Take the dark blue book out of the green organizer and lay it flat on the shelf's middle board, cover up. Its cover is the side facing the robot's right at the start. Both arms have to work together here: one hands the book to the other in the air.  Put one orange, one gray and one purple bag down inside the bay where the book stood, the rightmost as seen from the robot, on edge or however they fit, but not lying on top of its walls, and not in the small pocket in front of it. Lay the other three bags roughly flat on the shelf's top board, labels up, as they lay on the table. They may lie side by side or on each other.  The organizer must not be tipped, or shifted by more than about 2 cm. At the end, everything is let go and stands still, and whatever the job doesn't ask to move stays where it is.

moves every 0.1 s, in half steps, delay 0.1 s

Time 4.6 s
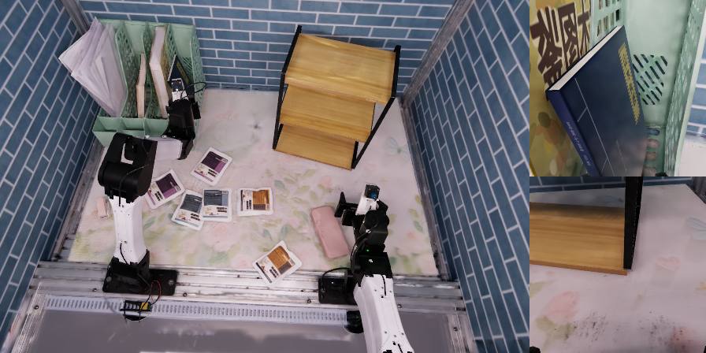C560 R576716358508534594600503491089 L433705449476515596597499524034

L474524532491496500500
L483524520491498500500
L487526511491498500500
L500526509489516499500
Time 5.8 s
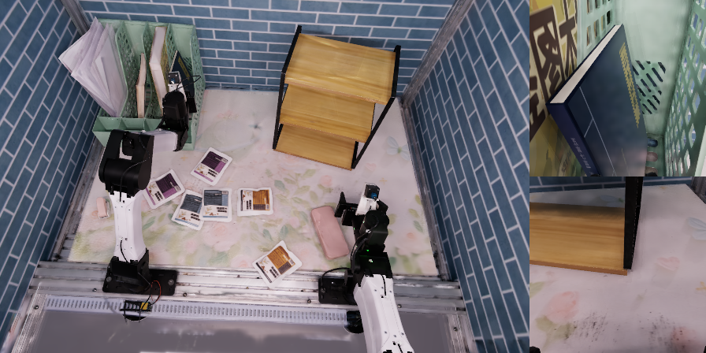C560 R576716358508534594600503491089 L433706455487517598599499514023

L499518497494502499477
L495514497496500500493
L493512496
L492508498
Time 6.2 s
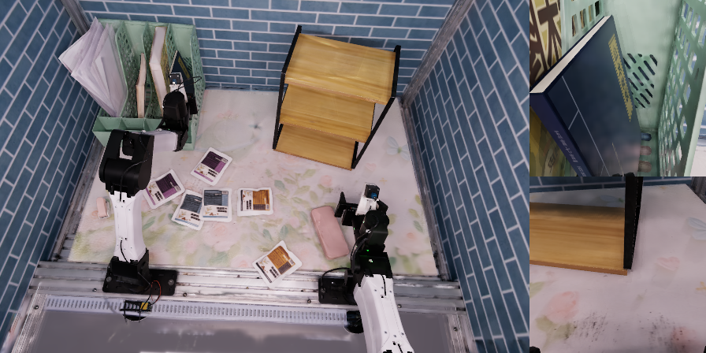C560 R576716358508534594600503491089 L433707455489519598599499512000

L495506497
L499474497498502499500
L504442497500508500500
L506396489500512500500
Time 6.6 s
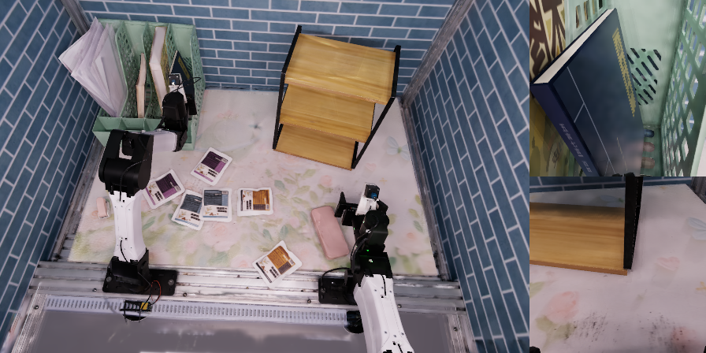C560 R576716358508534594600503491089 L433710454489522597599500511000

L507342483507512499500
L507338488514510498500
L509318482517510498500
L509326475512512499500
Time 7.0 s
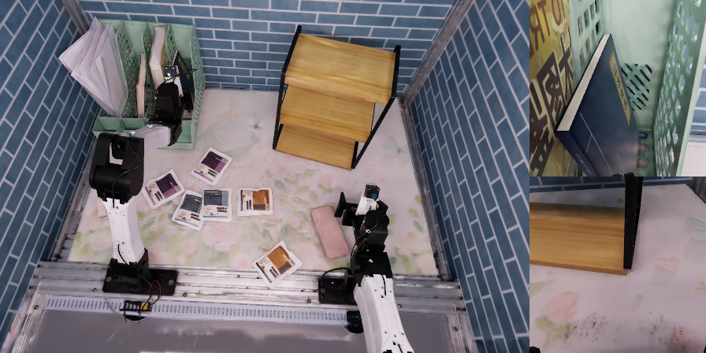C560 R576716358508534594600503491089 L433695453494522597600499506000

L505370478504508500500
L502398483506506501500
L503432490506504501500
L502456492
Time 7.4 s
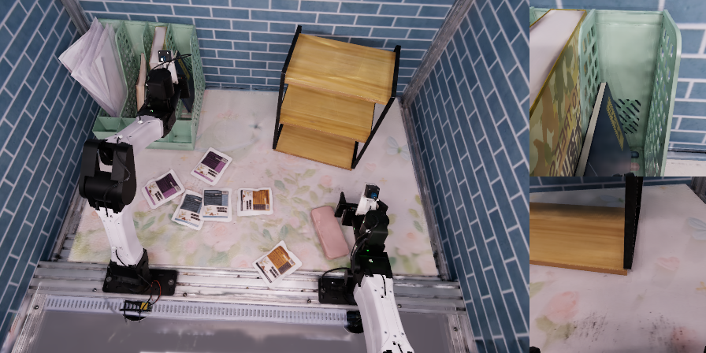C560 R576716358508534594600503491089 L434684451497523597600499503000

L501454494507502499500
L500448496511500501500
L500446496512500499500
L499448497512500499500
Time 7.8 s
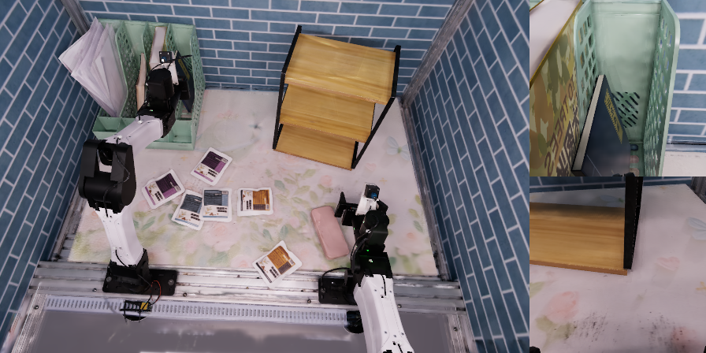C560 R576716358508534594600503491089 L434684450498524597600500502000

L499458497510500498500
L500478500
hold
L501506503
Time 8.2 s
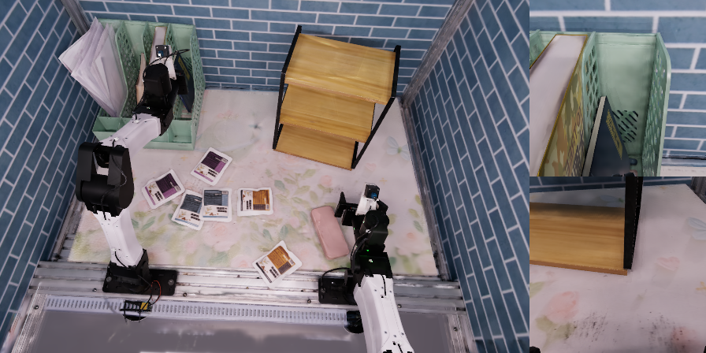C560 R576716358508534594600503491089 L434678450498520598600499502000

L501508503
L499506502
L501506503
L501508503
L499508502
L499508502
L499510502
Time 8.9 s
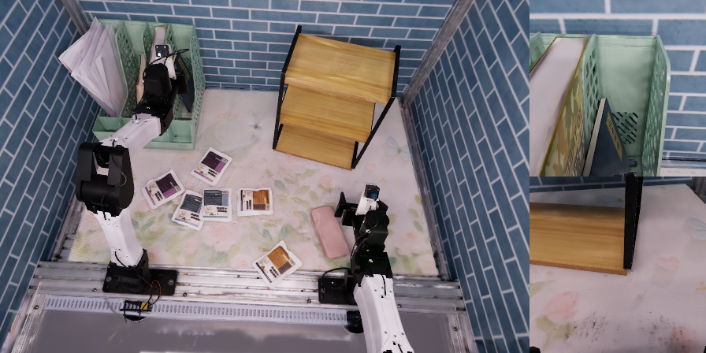C560 R576716358508534594600503491089 L434677450498519598600499502000

L499510502
L499510502
L502536496497486501514
L502562492497470501510
L502590488497458501518
L507614483494452499509
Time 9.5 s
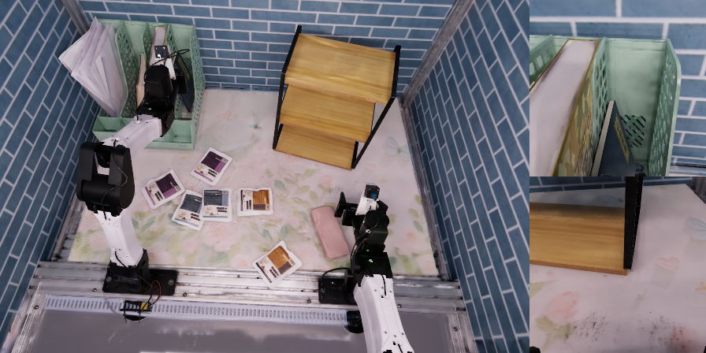C560 R576716358508534594600503491089 L433680450489517598599500511015

L501618485494452499516
L490600485498454499511
L482580486501458498506
L482556486502468496500
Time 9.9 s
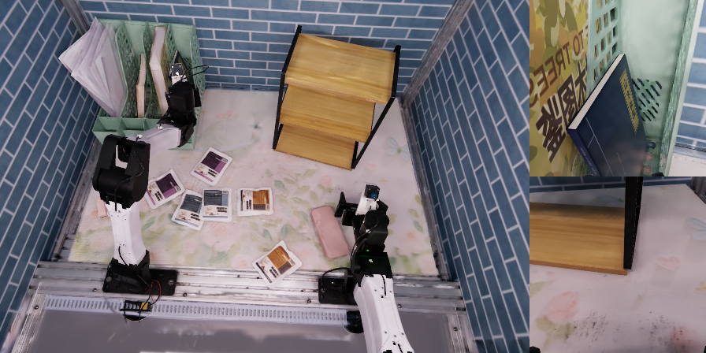C560 R576716358508534594600503491089 L435696448471520594596501529030

L488548489501476498507
L494546490501484498507
L498552490498486499500
L502554492496490500500
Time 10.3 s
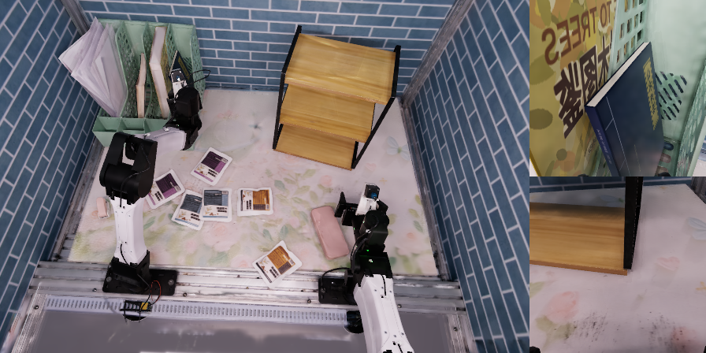C560 R576716358508534594600503491089 L433700448463517591593500538037

L503552490496492500500
L505548491496492500500
L506546489496492500500
L506548489496492500500
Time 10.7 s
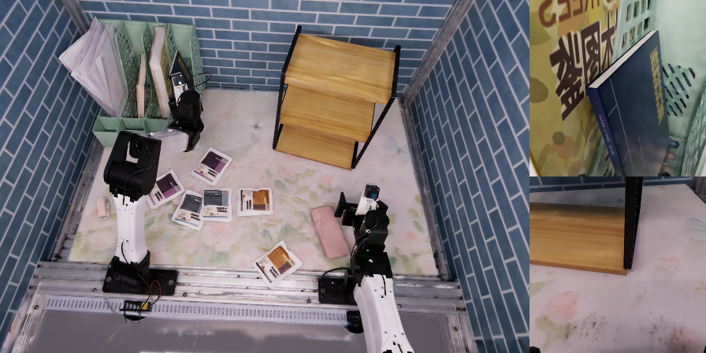C560 R576716358508534594600503491089 L432703449460517590591499540037

L507546490496494500500
L506540489496494500500
L506534489496496500500
L506528489496496500500
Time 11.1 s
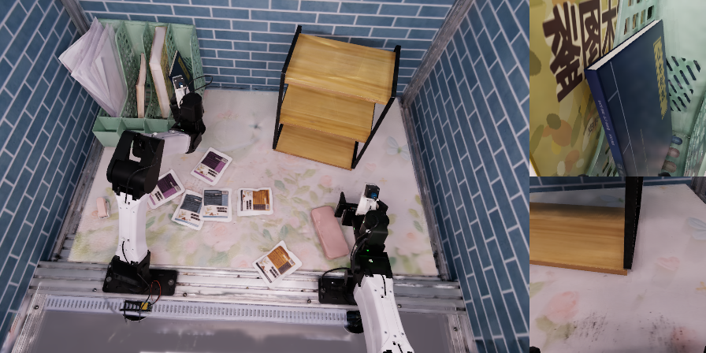C560 R576716358508534594600503491089 L432705449459517590591499542037

L507528490493498501500
L506530489493498501500
L508530489493498501500
L506530489493498501500
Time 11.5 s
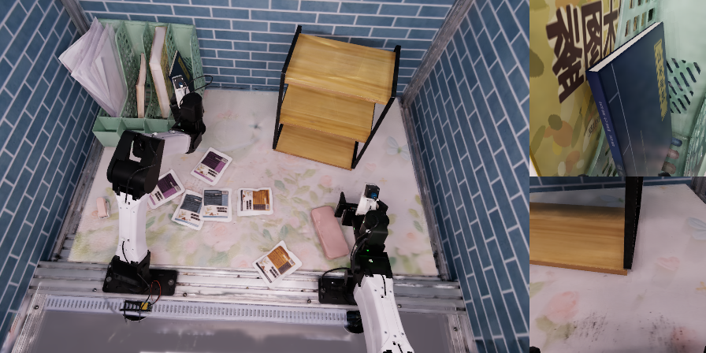C560 R576716358508534594600503491089 L433706448459517590591499542037

L504526493493498501500
L498518495
L496508498
hold
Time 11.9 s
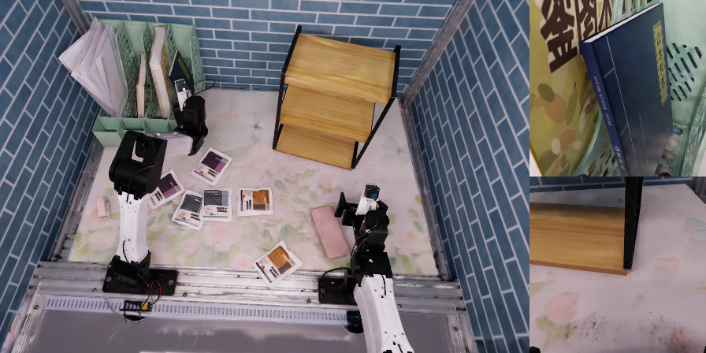C560 R576716358508534594600503491089 L433709447458519589590500543037

hold
hold
hold
hold
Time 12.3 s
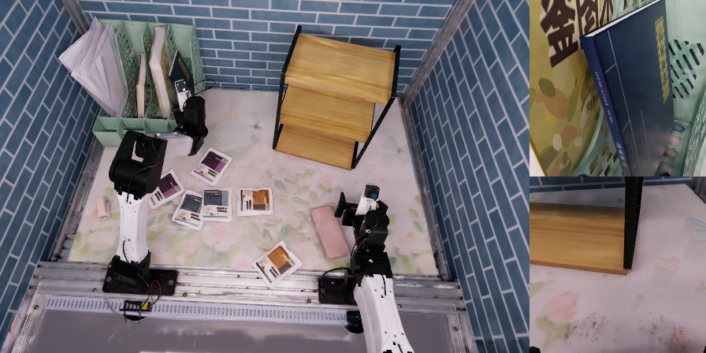C560 R576716358508534594600503491089 L433709447458520589590501543037

hold
L493496512
L487496525
L486496536
L483492545
L478490547
L479490543
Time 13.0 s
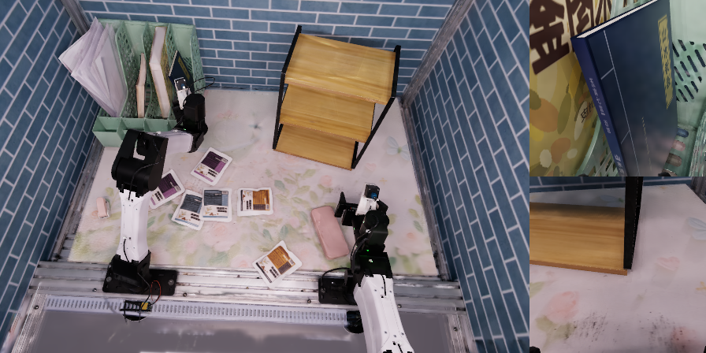C560 R576716358508534594600503491089 L431710452456520588590500544037

L487492534
L496492529
L500492530
L501490528
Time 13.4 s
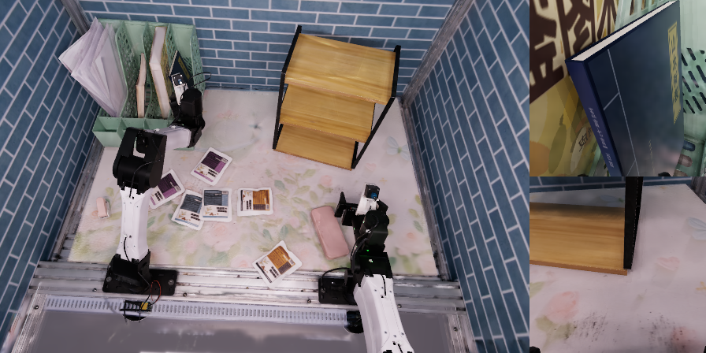C560 R576716358508534594600503491089 L430710456456520588590500544037

L498492521
L497492514
L502492513501518503500
L510490512502532501500
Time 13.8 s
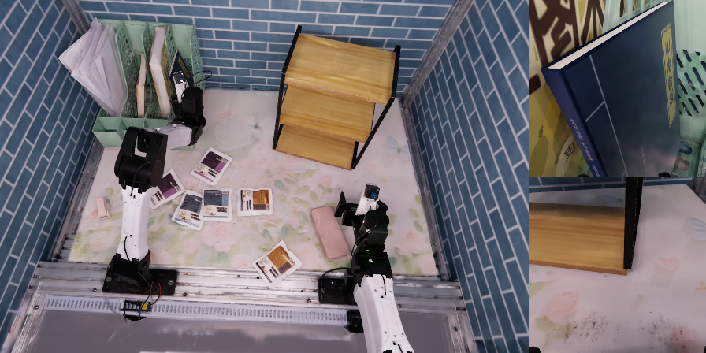C560 R576716358508534594600503491089 L430711457458520588590500543037

L511490510504532502500
L514482507504540500492
L519468508506548501492
L516470504504540502486
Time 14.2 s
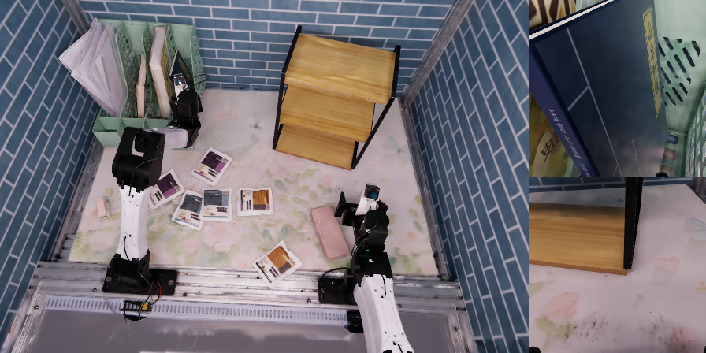C560 R576716358508534594600503491089 L432713458473521594596499528030

L510470503503528504490
L510468503504516505494
L510470498504512505500
L507470499505510503500
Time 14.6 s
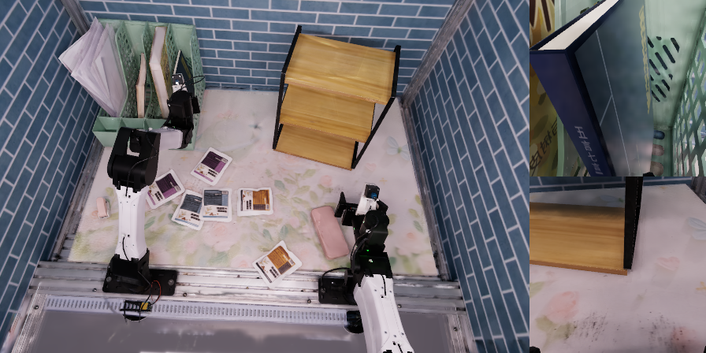C560 R576716358508534594600503491089 L432713459481522596598499520020

L507470499505508503500
L504470500504506502480
L500470500504502500480
L493474501504498500491
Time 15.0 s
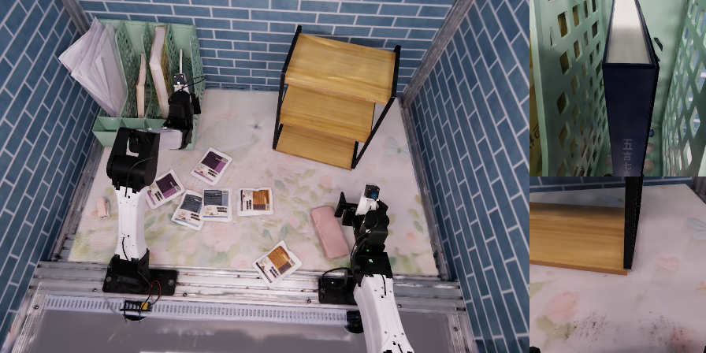C560 R576716358508534594600503491089 L434713458485523596599501516009

L495474502507498499492
L496474503508498497492
L496474503508498497492
L496474503508498497492
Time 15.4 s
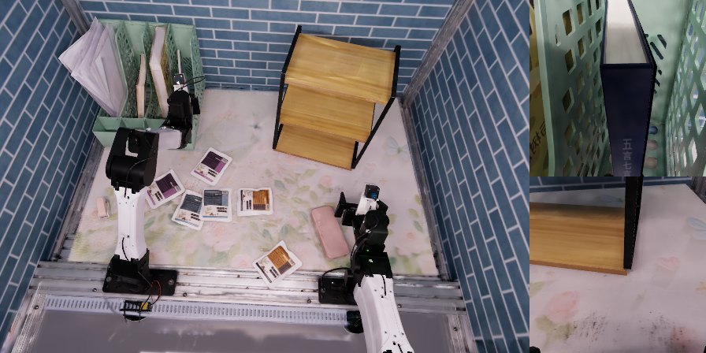C560 R576716358508534594600503491089 L434713458485523596599501516009

L498478504508498497492
L498484504505500498492
L501490503
L501492503
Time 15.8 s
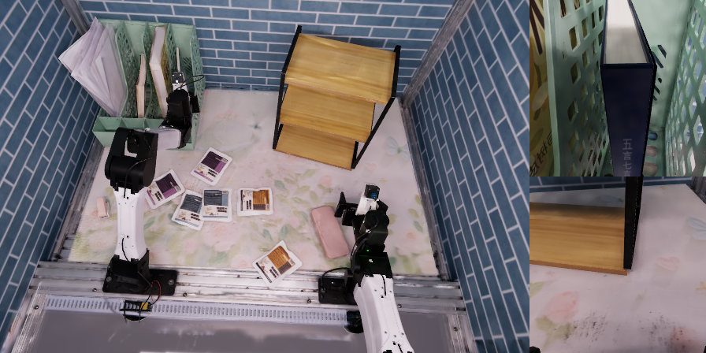C560 R576716358508534594600503491089 L433711458484521596599500516009

L501492503
L501494503
L501496503
hold
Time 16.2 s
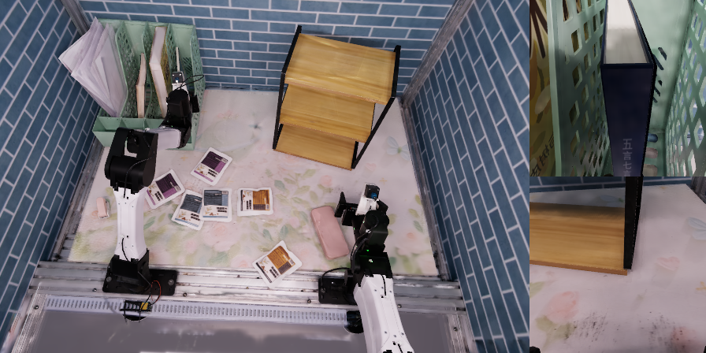C560 R576716358508534594600503491089 L433710458484521597599500516009

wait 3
L500474496500504500492
L503452490502508501492
L503428481500512500492
L505420473500514500492
L507422465495516502492
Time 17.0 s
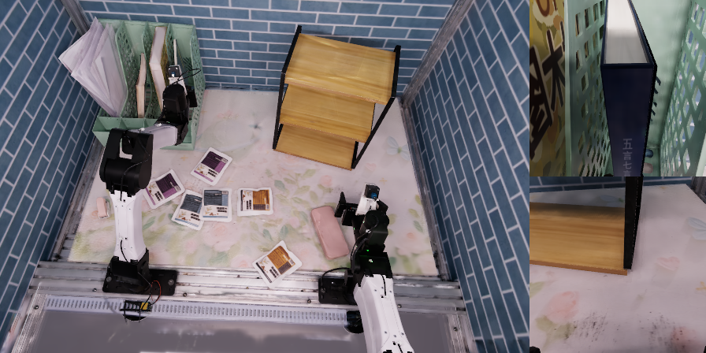C560 R576716358508534594600503491089 L433696458488515598599497513009

L508436459489516503492
L508446455484516505492
L509450453481516506492
L508486468481512506492
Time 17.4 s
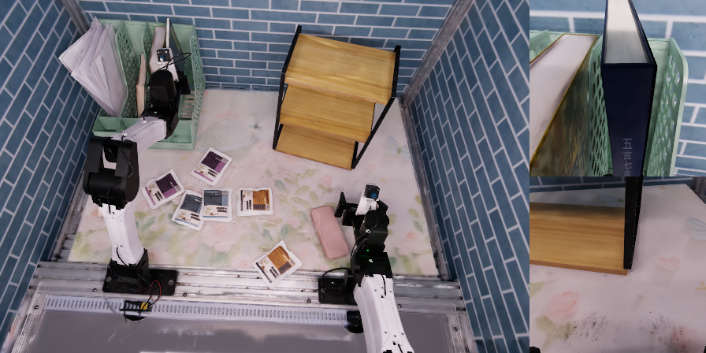C560 R576716358508534594600503491089 L433676452494512599600496506009

L508522481481510506492
L506550497481506506492
L506560501481504506492
L506552501484504505492
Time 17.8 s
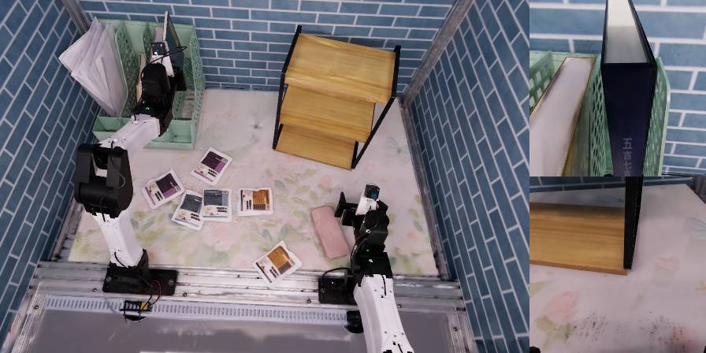C560 R576716358508534594600503491089 L433673449497514599600496504009

L505548503486504506492
L505544503486502504492
L503536504489502503492
L503530504492500503492
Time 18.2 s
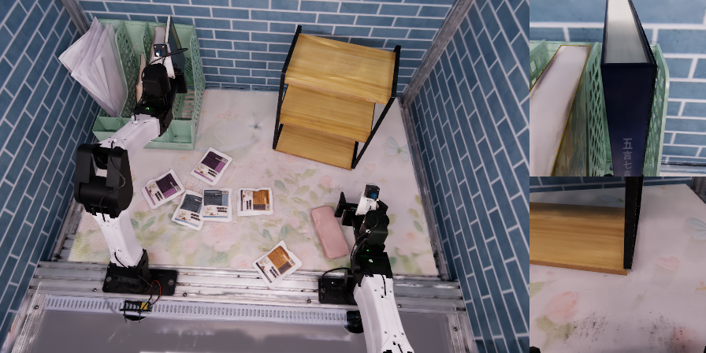C560 R576716358508534594600503491089 L434676449498518598600498503009

L502524505
L500518504
L501510503
hold
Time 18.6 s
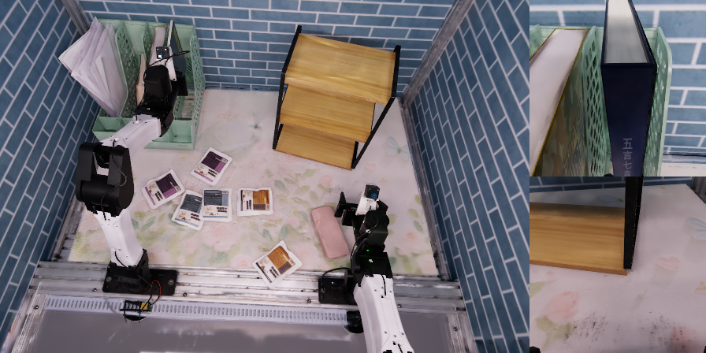C560 R576716358508534594600503491089 L434680449498521598600499502009

L500494500
L500494500
L500494500
L500494500
L500494500
L500494500
L500494500
L501496498
L501496498
R497488501503492495492 L500492470
R495476504505486487492 L498488440
R493464505508480481495 L498480413
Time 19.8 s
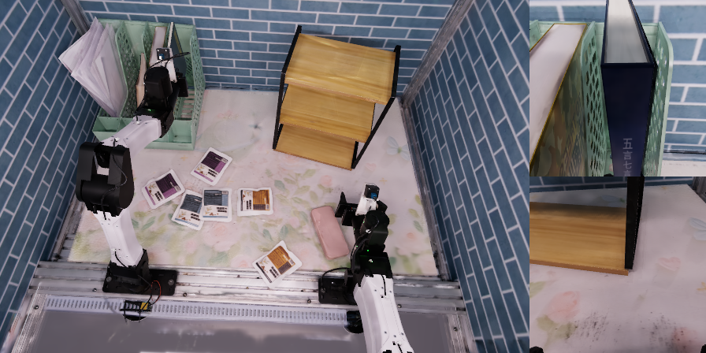C560 R576715358507534594600501492082 L434684447498524597600500502009

R490464506507480483500 L499454425508500497492
R486456509509478482491 L502432427512502495492
R484456510508476480491 L508438421510502494492
R484452510509474478495 L511458406504504493492
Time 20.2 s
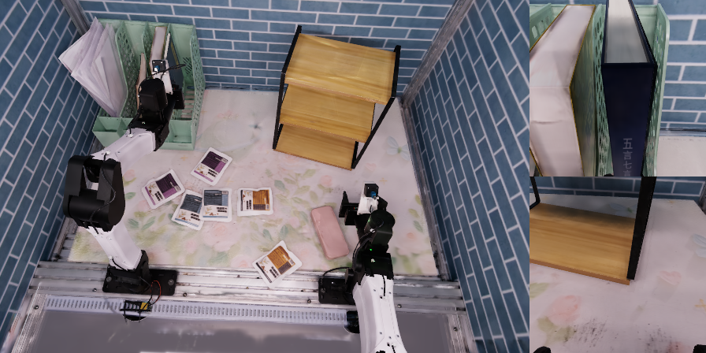C560 R576711358501531595600493501074 L433680435498523597600500502009

R487460507508478481500 L510470424501504494492
R485462508508476480492 L522478428493508487492
R483462507510474476492 L532490426485512481492
R482460509511472474495 L541500418479516480492
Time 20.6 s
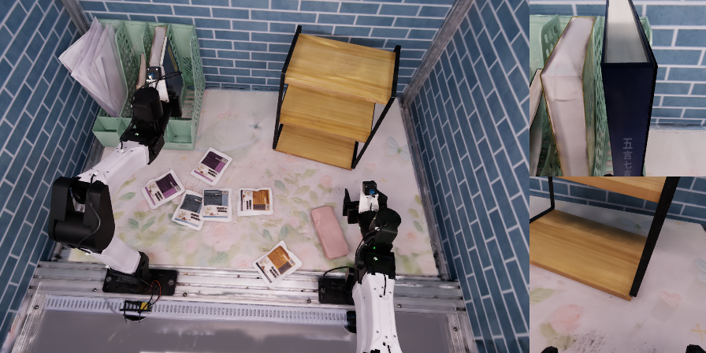C560 R575707359495528596598484510066 L434675424501523597600496500009

R479448509518468471491 L555504416473522474492
R476440512522466466492 L565508419467526469492
R479448509519472472500 L551516441473520474492
R476446508523470469491 L558518454469522473492
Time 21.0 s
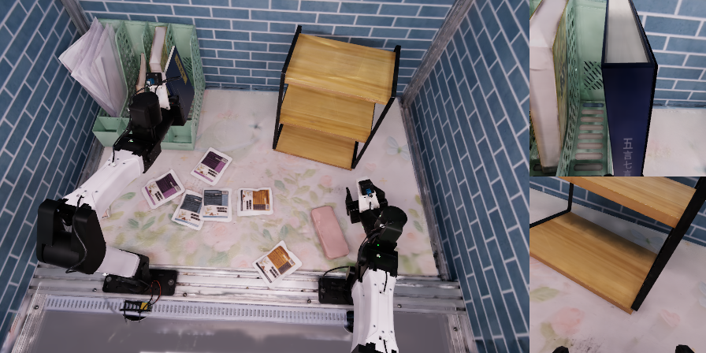C560 R574703360486525596593471521058 L442675413514532594598484490009

R477446506525470466491 L566512465468524470492
R476444503529468461491 L580502472465528464492
R473444499531466458495 L591492482467532460492
R474444493532466456500 L591500482465532459492
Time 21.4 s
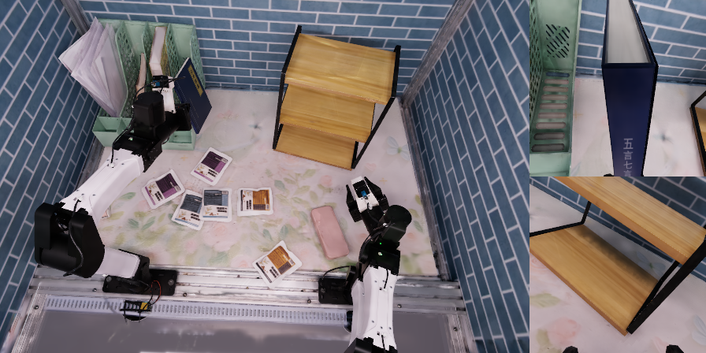C560 R572699361477518596584455529046 L452675410530541586593468483009

R474446489534466457500 L590516475461532459492
R475448483534466457500 L589520454459532458492
R474450477535468455500 L590512441461534457492
R475454475531468458500 L583502424465532459492
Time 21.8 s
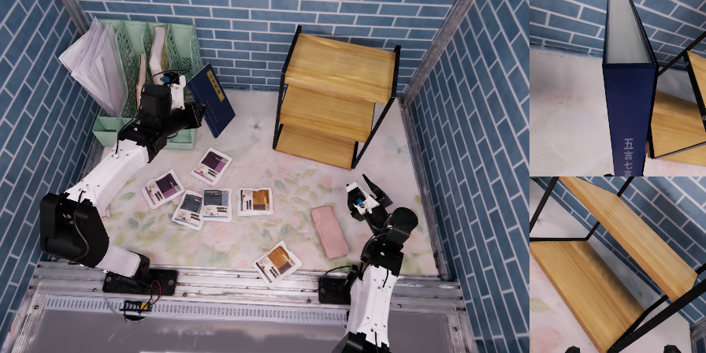C560 R570694359468511594570436532045 L464678406549547574583448478009

R473456474530470459500 L577496414467530460492
R475464478525474466500 L562496417472524467492
R475464478524476467500 L555496407474522468492
R477464479526478468500 L553492404474520468492
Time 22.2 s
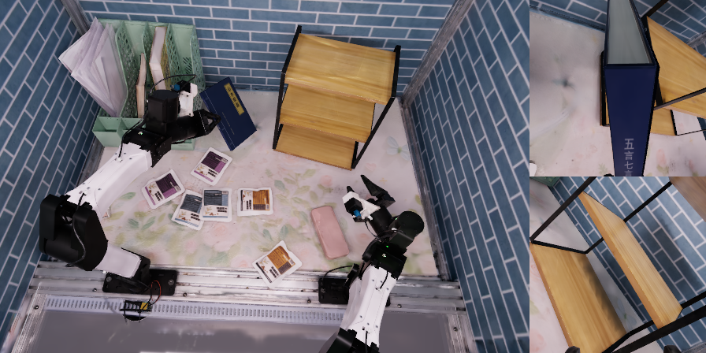C560 R568690356458506591554422530045 L474679396564546561570433476009

R481464481525480470500 L553490404476520467492
R481466481523480469500 L558484406477520466492
R480466483524480467500 L563482411478520464492
R479468484523480469500 L561482419480518465492
